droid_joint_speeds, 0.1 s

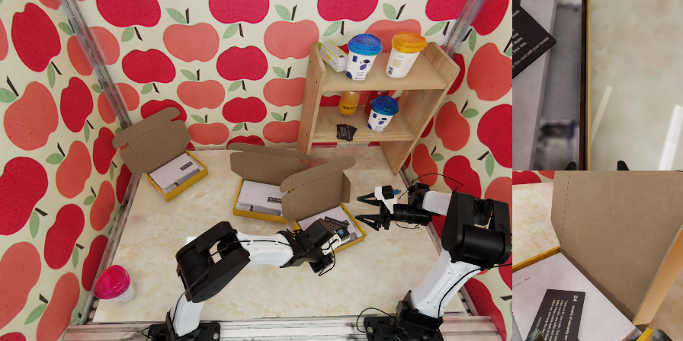R joints -20 107 57 -42 -76 -92, 337 -252 120, 33 91 -25, 94 -33 1, 70. L joints -62 110 64 -3 4 5, 211 -127 56, 23 -60 -76, -93 -36 -1, 23. Camera -132 100 888, 64 -1 -77, -3 -100 -1

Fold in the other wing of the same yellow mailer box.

[0.11, -0.28, 0.09, -0.23, 0.70, -0.10, 0.24, 0.24, -0.40, -0.33, 0.28, 0.18, -0.08, 0.74]
